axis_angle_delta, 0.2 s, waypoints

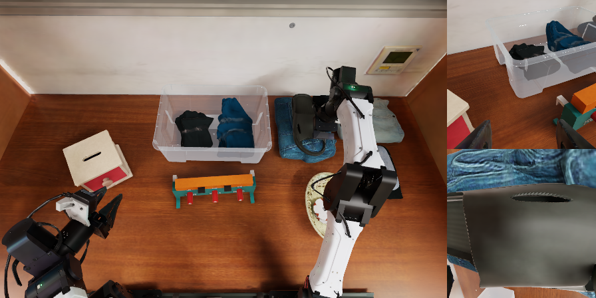R 536 -338 133, 34 -2 -94, -94 4 -34, 95. L 250 265 219, 88 -39 -27, -40 -92 1, 45. Camera 60 -15 820, 47 -1 -88, 0 -100 1

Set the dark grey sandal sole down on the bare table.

right position: -0.3 0.2 -1.7; rotation: -0.08 0.92 0.39 1.7; gripper: 9.6
left position: 0.0 -0.1 0.0; rotation: -0.28 -0.58 -0.77 0.5; gripper: 4.5
